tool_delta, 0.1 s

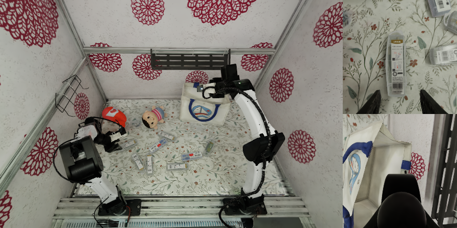R 216 557 648, -27 65 71, -4 -75 66, 41. L -310 814 441, 41 88 23, 46 2 -89, 53. Camera 886, 0 77 64, 100 0 0

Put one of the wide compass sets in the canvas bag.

R506503501499503502459 L483498510498494497499
